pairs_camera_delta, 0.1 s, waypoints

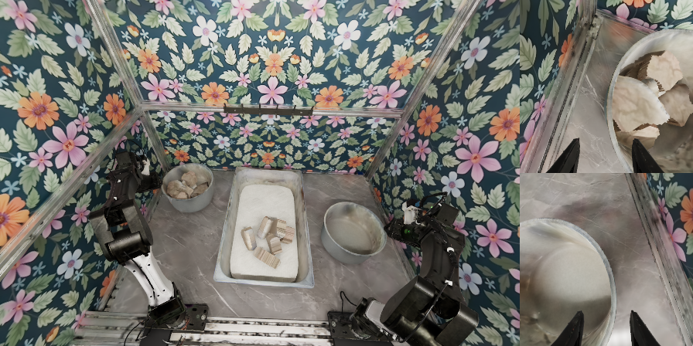R 487 211 753, 2 16 99, 94 34 -7, 39. L -459 49 901, -2 14 99, 96 -26 6, 45. Camera 865, 1 -69 -72

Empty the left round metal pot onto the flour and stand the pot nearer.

R: position x=+0 y=+0 z=+0 rotation rx=-0.3 ry=+0.1 rz=-0.4 grip=+1 | L: position x=+3 y=+2 z=-3 rotation rx=+0.0 ry=-1.9 rz=-1.9 grip=-1
